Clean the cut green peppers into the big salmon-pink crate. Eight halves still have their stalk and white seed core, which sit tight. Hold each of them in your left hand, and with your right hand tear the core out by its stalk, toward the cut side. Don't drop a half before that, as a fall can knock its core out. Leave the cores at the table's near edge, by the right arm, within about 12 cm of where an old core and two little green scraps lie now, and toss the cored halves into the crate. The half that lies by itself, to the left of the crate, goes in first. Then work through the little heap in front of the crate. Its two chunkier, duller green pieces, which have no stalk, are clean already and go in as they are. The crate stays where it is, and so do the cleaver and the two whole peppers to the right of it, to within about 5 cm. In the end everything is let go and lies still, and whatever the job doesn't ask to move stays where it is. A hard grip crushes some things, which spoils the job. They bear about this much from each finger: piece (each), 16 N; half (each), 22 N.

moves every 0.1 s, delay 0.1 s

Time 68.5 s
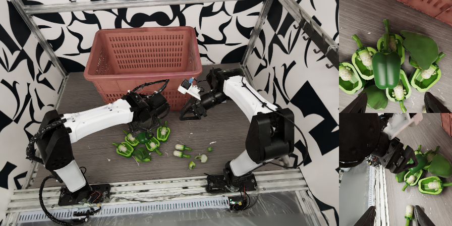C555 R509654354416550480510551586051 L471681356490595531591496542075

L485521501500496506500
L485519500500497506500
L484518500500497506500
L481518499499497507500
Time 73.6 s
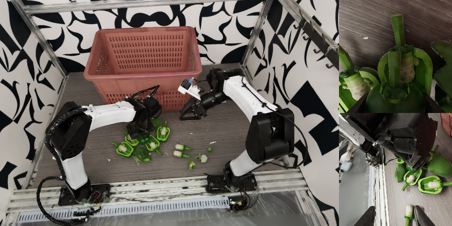C555 R509654354416551480510551586051 L463702361489598516589502546066

L501502498499501500495
L501502498499500500507
L500502499
L500502499
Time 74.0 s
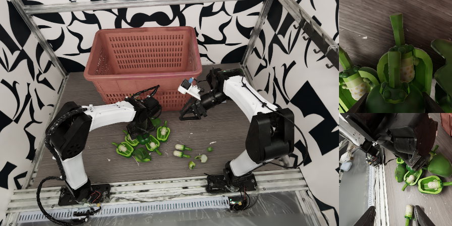C555 R509654354416551480510551586051 L463702360489598516589502545066

L500502499
L500502498
L500502499
L500502498
L500502499
L501491499
L501481498
L501466498
L502452499501500499500
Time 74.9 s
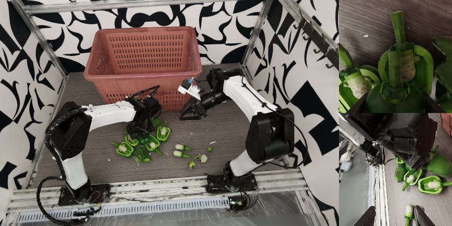C555 R509654354416551480510551586051 L463701359488598513589505545066

L504451502503500498500
L504454502508506494500
L503457501512511491500
L504458501515515488500
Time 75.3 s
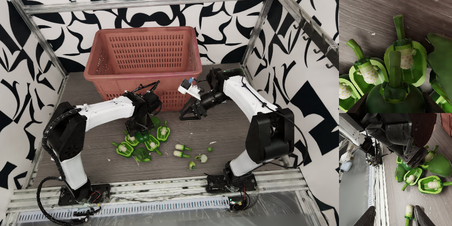C555 R509654354416551480510551586051 L463694359489599513590504543066

L506460502517517487500
L509463505519518486500
L511464507520519486500
L513463507521519486500
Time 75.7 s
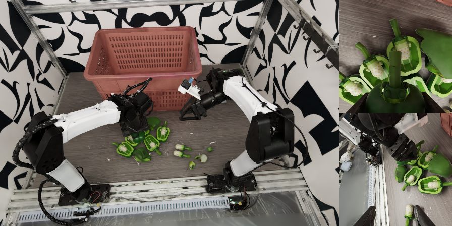C555 R509654354416551480510551586051 L461687356500597524596493529066

L515460509522519486500
L516465510521536497500
L516471510521552508500
L515477511521565518500
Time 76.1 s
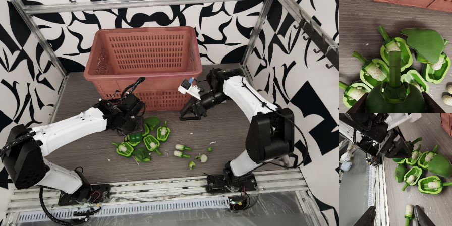C555 R509654354416551480510551586051 L461682356511593534599487503066

L513480509521572523500
L512479508521575525500
L512479509522577526500
L512476508524560516500
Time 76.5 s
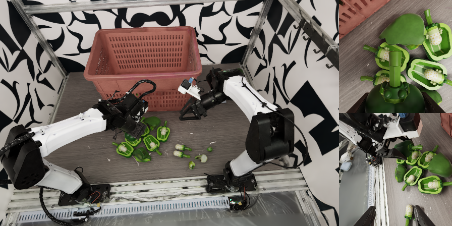C555 R509654354416551480510551586051 L461682356511593534573516433066

L513473507524544505500
R491501501498501499500 L513469507526531495500
R483502502495501498500 L516463510527524489500
R470503503491502496500 L519460512529521486500
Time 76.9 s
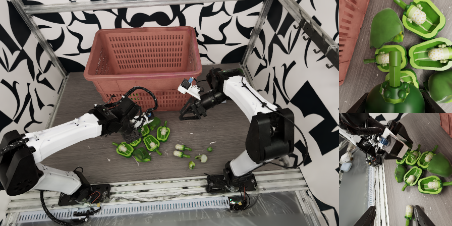C555 R507654354416551479511552585051 L460682354517590540540531414066

R461504505488504494500 L520459513529519485500
R470503507491505495500 L520462514524513486500
R471501511493506495500 L520460514523511486500
R473499513494507495500 L520460515523510485500
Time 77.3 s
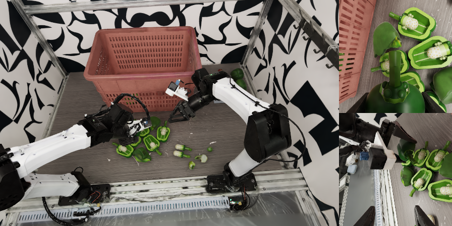C555 R498656352419552474514561578051 L461680354527583548528541413066

R471499513494506495500 L518461513522510485500
R477497512497504497500 L517461513519507486500
R481495512499504498500 L518459513519506486500
R483494512500504499500 L517459514518505487500
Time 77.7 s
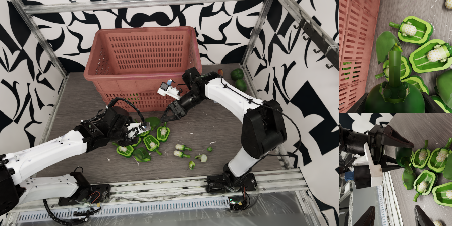C555 R491658353421555472521566572051 L462679353534578553521548415066

R482493510500503499500 L515461512518504487500
R483493509 L515461512517504487500
R485493509501502500500 L515461512516503487500
R486494509502502500500 L515461512516503487500
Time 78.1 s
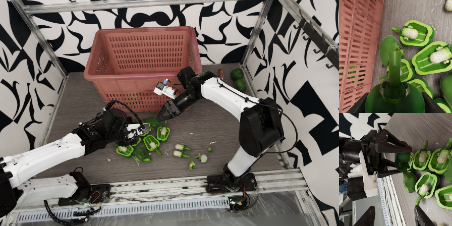C555 R487658354422556472524569569051 L462679354538574556518553417066

R485494509502502500500 L515460512516503487500
R485494509502501500500 L514461511515503487500
R488493509503501500500 L514461511514502487500
R491492509504501501500 L514461511513502487500
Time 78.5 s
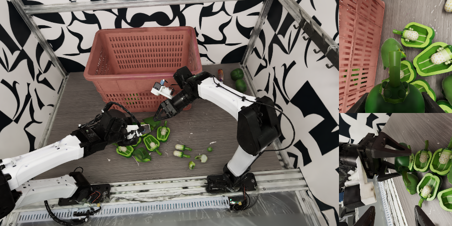C555 R485659354423556471527570566051 L463678354540571557516556419066

R493492508505500502500 L513462511512501487500
R494492507505500502500 L512463511512500487500
R494491507505500502500 L511466511511500488500
R494492506505500502500 L509474509508499491500
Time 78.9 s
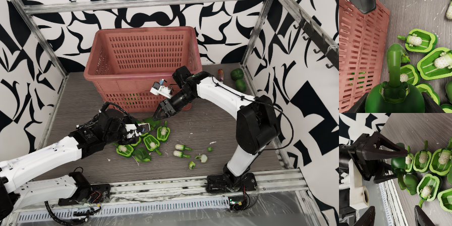C555 R484659354423557472528570565051 L464673355545565561518561423066

R495493506505499502500 L507484507505500494500
R497496504503499501500 L504490505503499497500
R498498502 L503493503
L502496502
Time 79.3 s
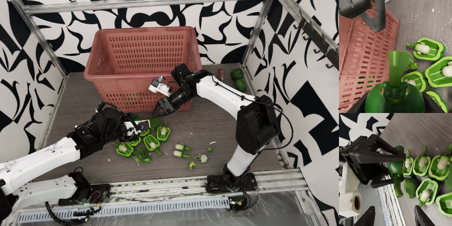C555 R482657356422556473526569568051 L466670356548560564521563425066

L501497502
L500497502
L500498501
L500498501
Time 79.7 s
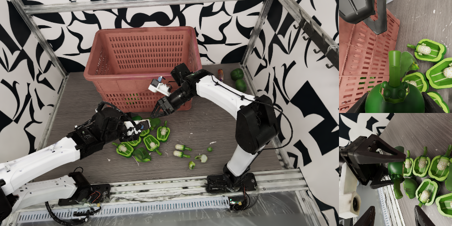C555 R482657356422557473526568568051 L466669356548560564521563426066

hold
hold
hold
hold
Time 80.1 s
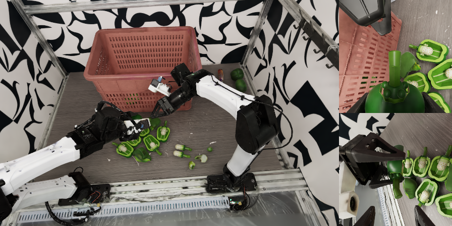C555 R482657356422557473526568569051 L466668357548559565522564426066

L500502499
L500502499
L500502500
hold
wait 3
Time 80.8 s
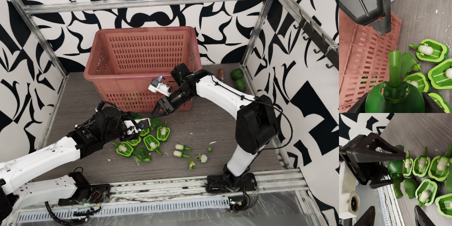C555 R482657356422557473526568569051 L466669357547559565522564426066

hold
R495507497501502503500
R489514494502503507500
R490513494502503507500
R488506497502503506500
R484496502505503507500
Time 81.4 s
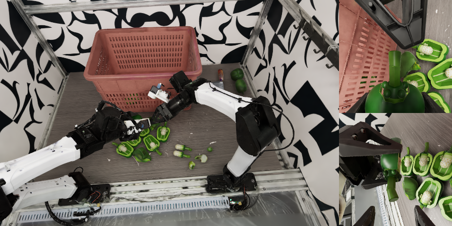C555 R480663353421555473526570567051 L466669357547560565522563426066

R488495501504502506500
R489499499503502504500
R491499501502502503500
R491501500502502502500
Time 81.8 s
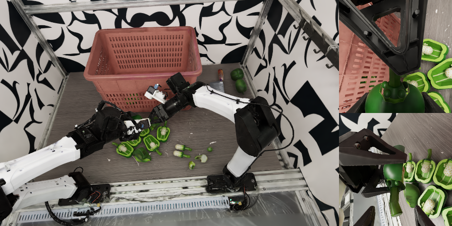C555 R476663353419553475523569569051 L466669357547560565522563426066

R494502500
R494504500
R494505500
R493507499
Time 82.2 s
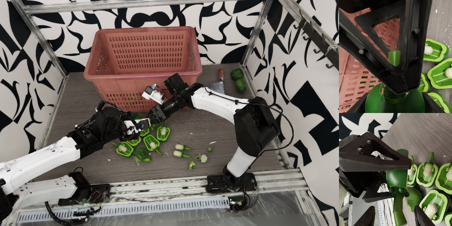C555 R474663352418552475522568570051 L466669357547560565522563426066

R493508499
R495508501
R497507502
R499506503
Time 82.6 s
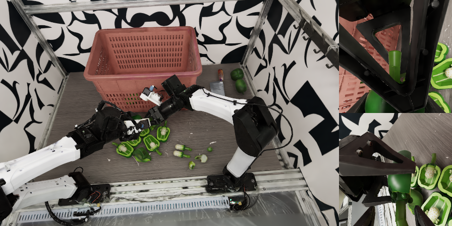C555 R472664352418552475522568570051 L466669357547560565522563426066

R500505502
R500505501
R500505501
R500504501
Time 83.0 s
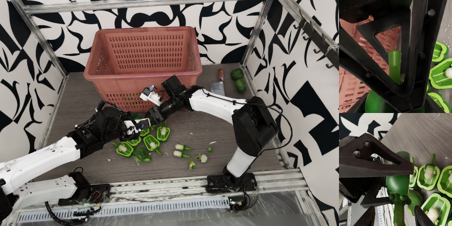C555 R472664352418552476523568569051 L466669357547560565522563426066

hold
hold
hold
hold
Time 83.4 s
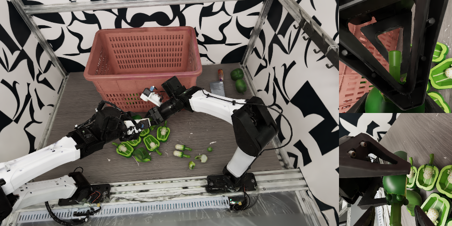C555 R472665352418552477523568569051 L466669357547560565522563426066

hold
hold
R501500499500500500460
R501500500500500500460
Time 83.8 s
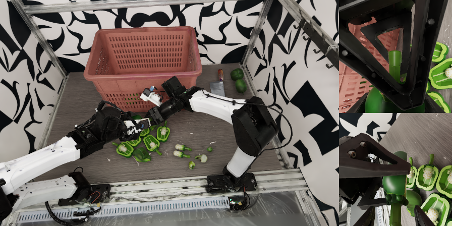C555 R472665352418552477523568569043 L466669357547560565522563426066

R500500500500500500467
R500498500500500500487
R500499500500500500488
R500499500500500500489
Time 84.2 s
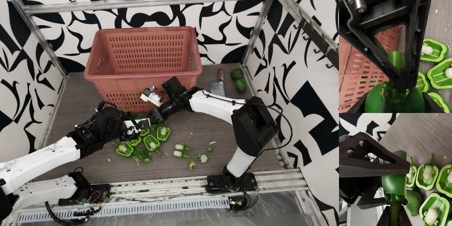C555 R472666352418552477524568569012 L466669357547560565522563426066

R500499500500500500489
R501500502494505499490
R503502503487511497490
R504503504482516496490
R505503506480520496490
R506503508478522495490 L500497501
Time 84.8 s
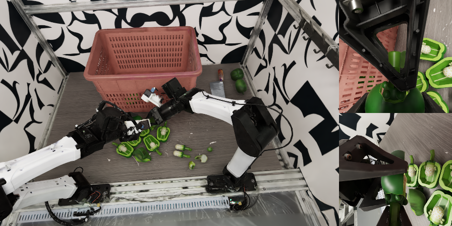C555 R472666351417551477529574560012 L466670356547561564521562425066

R506505510478524495490 L499496502
R507507512478526495490 L499496502
R508508513479527495490 L499497502
R507507512485521495490 L499497502
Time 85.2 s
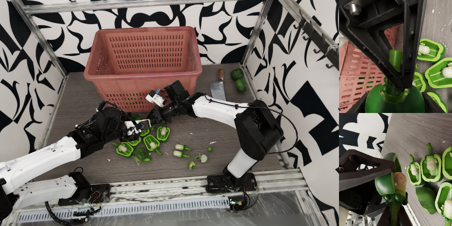C555 R472667352415549483541583537012 L466670356548561563521562425066

R504503510491513497490 L499497502
R501496509497507500490 L500498500
R500494507500504501490
R500493506502503502490 L500502499
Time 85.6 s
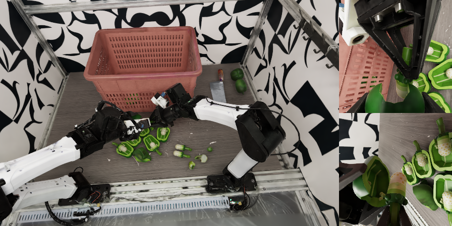C555 R474670353416553488550584521012 L466668357547559566523564426066

R500493506502502502490 L499503499
R500493505503501502490 L500503499
R500494504503500502490 L500503498
R500494503 L500503498
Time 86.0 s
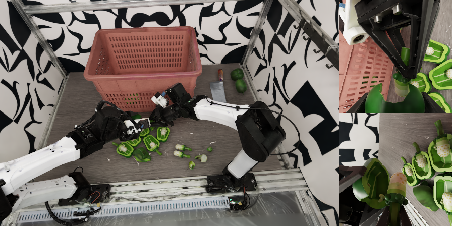C555 R474670354416553489550584520012 L466668357547559566523564427066

R500495502 L500503499
R500497500 L500503499
L500503499
L500503499
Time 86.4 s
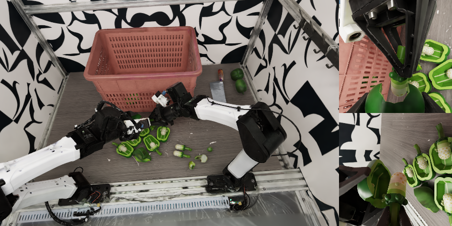C555 R474668354415552490549585521012 L466668357547559566523564427066

L500502499
L500502499
L500502499
L500502499
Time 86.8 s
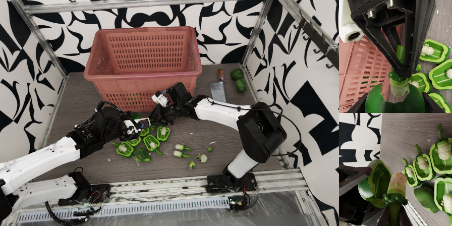C555 R474668355415552490549585522012 L466668357547559566523564426066

L500502499
hold
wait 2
R512496498506498499490
R525493496512496498490
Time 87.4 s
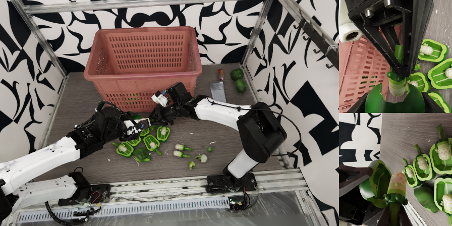C555 R474668355415552490549584522012 L466668357547559565522564426066

R538492493518494496490
R546497489520493493490
R535506488513493492490
R533522487510497486490 L499487504498497498500
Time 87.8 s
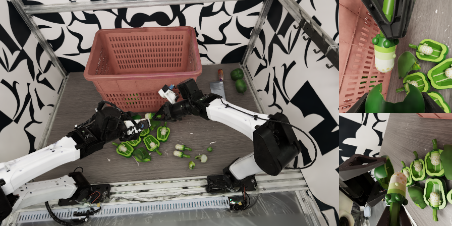C555 R485660355414552499546577544012 L466669357547559565522563426066

R534534486508502480490 L498474508497494497500
R536539486507505477490 L498461511496492496500
R535535488507506478490 L497456513495489495500
R532533491507506479490 L493460512493488496500
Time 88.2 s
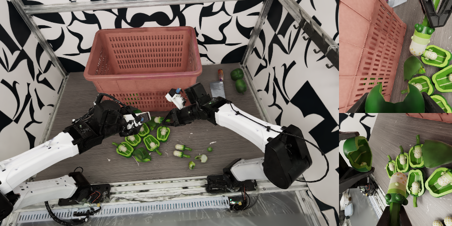C555 R494666352423563508557564551012 L467656360548558566528562426066

R531535491506506479490 L490465512492486497500
R531536490506506478490 L488468512492486498500
R531534490506506478490 L488467512492485498500
R532533491506506478490 L488467512492485498500
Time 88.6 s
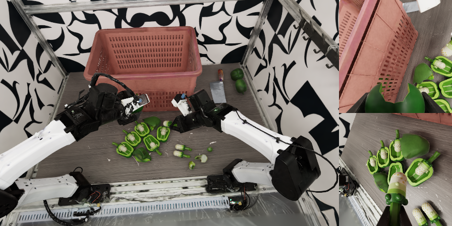C555 R502673350434573519569549553012 L467642364544558568539556427066

R532532492505507479490 L488466512492485497500
R533532492505507479490 L487466511493485497500
R533532492505507478490 L487467513492484497500
R534532491505506478490 L487468515492484497500
